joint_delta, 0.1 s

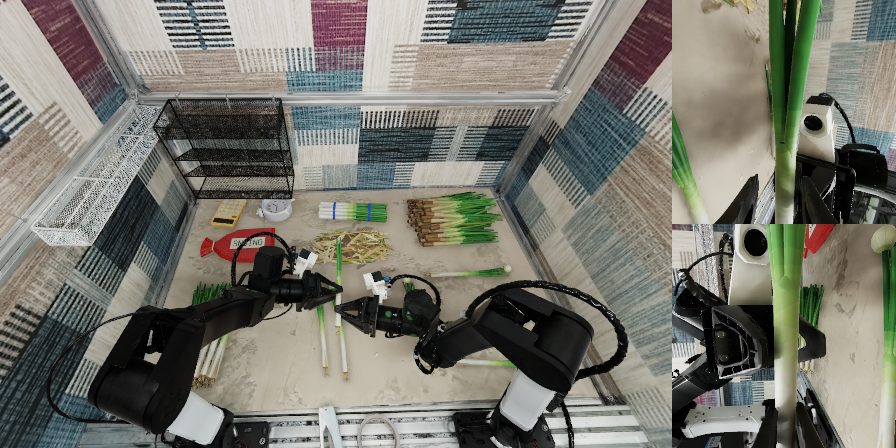R joints 43 104 25 73 -32 86, 238 36 120, 26 96 -9, -3 -9 -100, 13. L joints -20 92 40 13 57 -53, 287 51 118, 10 -93 -35, 1 -35 94, 32. Camera -45 51 798, 63 -1 -78, -4 -100 -1

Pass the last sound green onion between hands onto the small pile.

R500500500500500500497 L493498500519485483499
